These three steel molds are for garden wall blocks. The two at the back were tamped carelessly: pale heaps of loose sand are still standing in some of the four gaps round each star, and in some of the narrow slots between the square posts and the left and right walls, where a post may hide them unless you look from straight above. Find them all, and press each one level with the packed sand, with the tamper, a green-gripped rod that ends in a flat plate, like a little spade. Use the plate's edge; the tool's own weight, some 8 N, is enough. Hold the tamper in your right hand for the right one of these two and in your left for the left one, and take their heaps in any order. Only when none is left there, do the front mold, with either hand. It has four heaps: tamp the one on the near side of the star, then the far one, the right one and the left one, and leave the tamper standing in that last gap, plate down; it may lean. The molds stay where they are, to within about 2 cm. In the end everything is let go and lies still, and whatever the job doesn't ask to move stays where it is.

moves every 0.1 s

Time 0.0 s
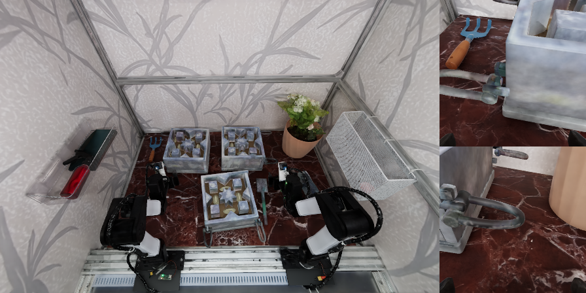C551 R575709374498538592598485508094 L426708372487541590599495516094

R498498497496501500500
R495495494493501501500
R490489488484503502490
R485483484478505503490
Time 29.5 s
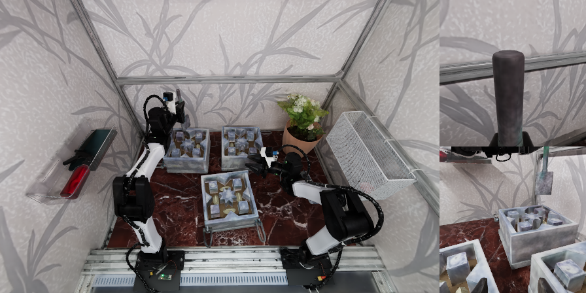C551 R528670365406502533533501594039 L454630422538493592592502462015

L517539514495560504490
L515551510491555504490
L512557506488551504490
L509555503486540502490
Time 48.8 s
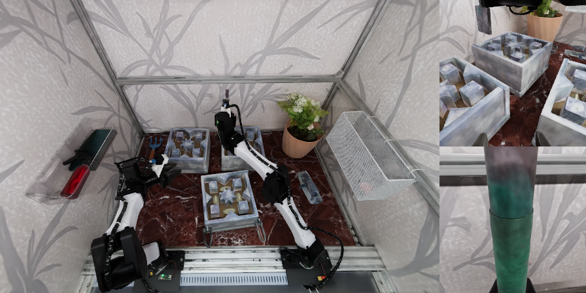C551 R507651433511506599599500489015 L452672357577522561562498422039

R500505501 L500498501
R500504501 L500498501
R500504501
R500504501
R500504501
R500504501
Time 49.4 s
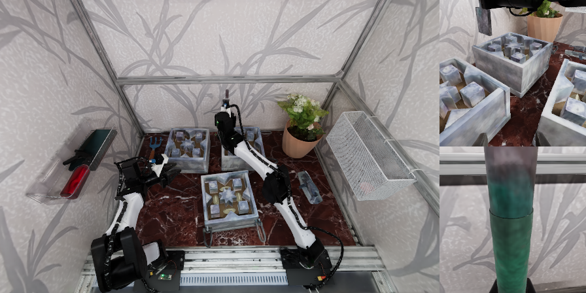C551 R507651433511506599599500489015 L452671357577522561562498422039

R500504501
R500502501
hold
hold
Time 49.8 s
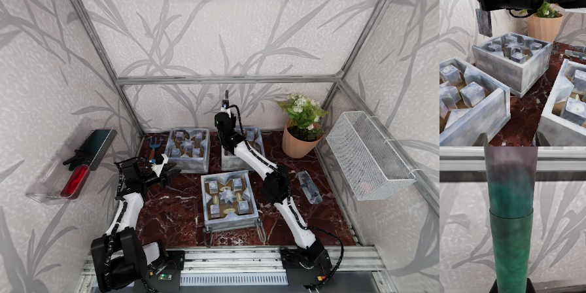C551 R507652433511507599599499489015 L452671357577522561562498422039

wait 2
R499511501
R499523501
R498531501
R500527500
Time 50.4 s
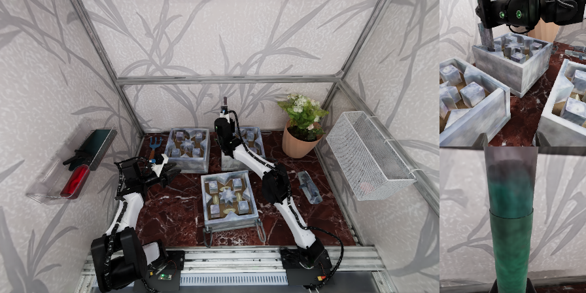C551 R506665433510512599599494490015 L452671357577522561562498422039

R501515499505501504490
R501508500508501506490
R501516500505501504490
R502529501501501501490
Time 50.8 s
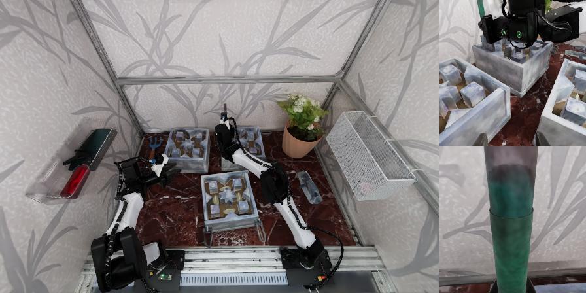C551 R506672433510511599599495490015 L452671357576522561563498422039

R502552499493501495490
R502575498486500490490
R503596495480500486490
R505616493475500482490
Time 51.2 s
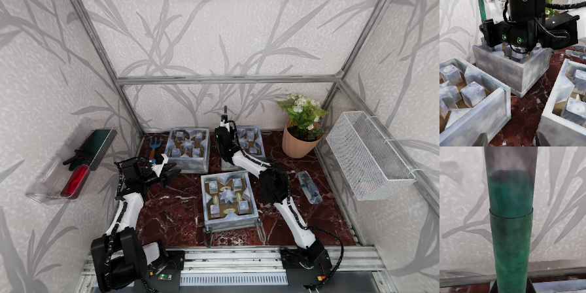C551 R506675433511509599599496489015 L452671357576522561563499422039

R506622490472499480490
R508628488469499477490
R503587493479499485490
R499545498489499492490
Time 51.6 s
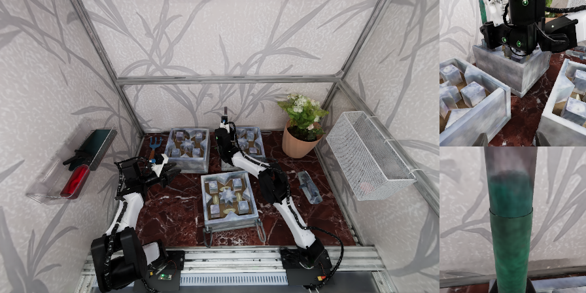C551 R506676433512508599599497488015 L452671357576522561563499422039

R499501499496499497490
R499456500503499503490
R499435499502499502490
R499416499503499503490
R506416490504500504490
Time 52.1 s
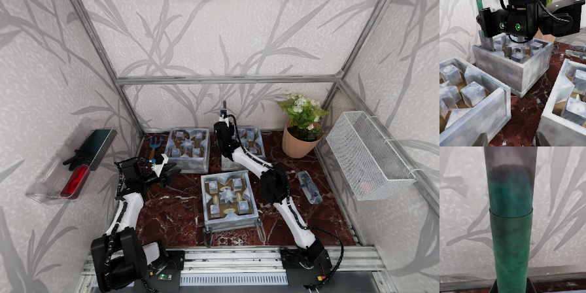C551 R505664434510509599599497490015 L452671357576522561563499422039

R512432481503500504490
R520471468
R526491459497500500490
R526495459499500502490
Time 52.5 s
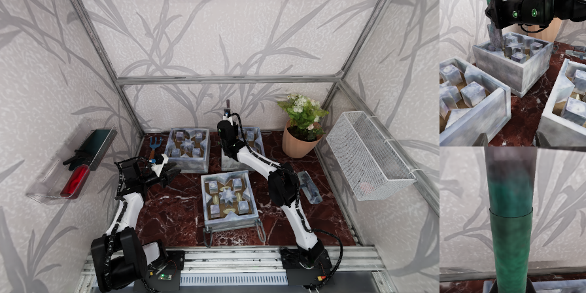C551 R511664426510515598599493491015 L452671357576522561563499422039

R520483465505500506490
R512489477506501505490
R506499486506501505490
R502506492506501505490
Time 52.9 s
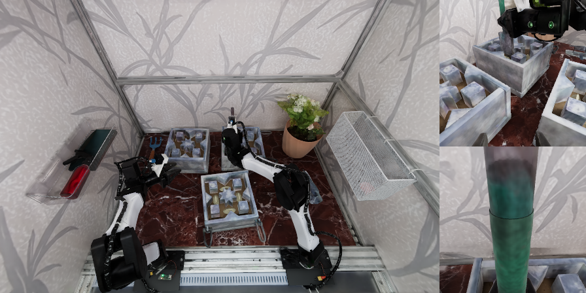C551 R515669420510516598599493491015 L452671357576522561563499422039

R500506494507501506490
R499513495505501504490
R499529496500500500490
R500550494493500494490
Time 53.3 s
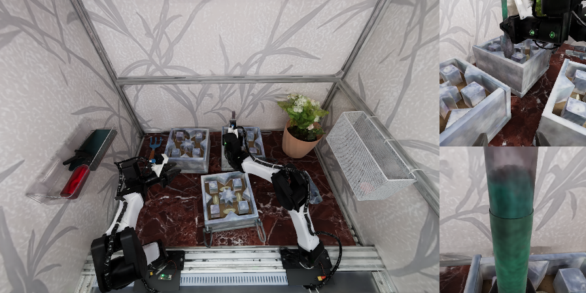C551 R516673419510512599599496490015 L452671358576522561563499422039

R500571493486499489490
R502590491480499485490
R504608488475499481490
R506612486473499480490
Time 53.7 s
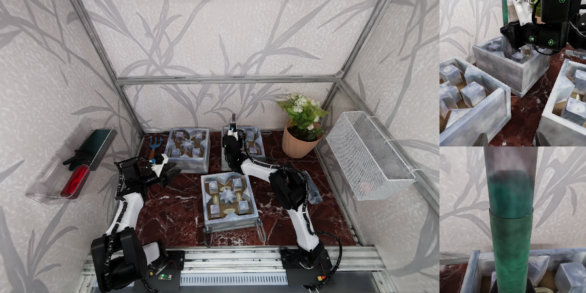C551 R516676419511511599599497490015 L452671358576522561563499422039

R509617483470499477490
R504580490479499485490
R499543496489499492490
R499502498495499497490
R498460500502499502490
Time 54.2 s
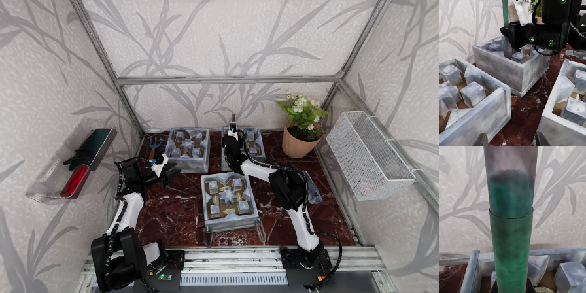C551 R516676418511511599599497489015 L452671358576522561563499422039

R498439500
R498419499
R501414498505497504490
R504415497507494506490
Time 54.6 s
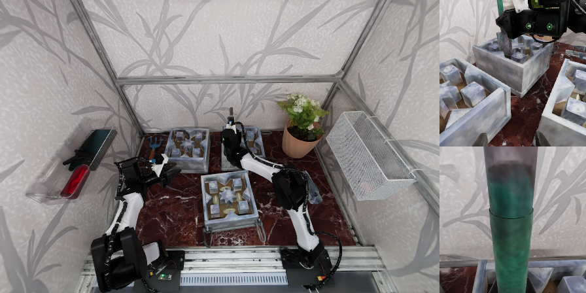C551 R513669421509515599600494492015 L452671358576522561563499422039

R509425497508486506490
R510434499509479505490
R515441504511471504490
R517447505512465503490
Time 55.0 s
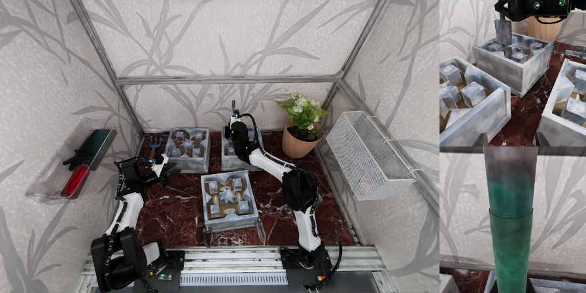C551 R515660423487515598599498514015 L452671358576522561563499422039

R513451505514458502490
R506452502515452502490
R498453497516448502490
R491455493516445501490
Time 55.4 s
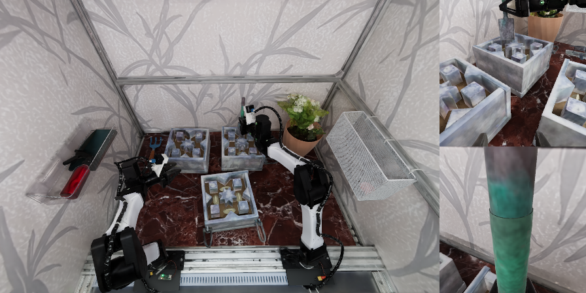C551 R526661429452516586587500549015 L452671358576522561563499422039

R486462492515444501490
R485473493513445500490
R486489488509449498490
R488503484504454497490
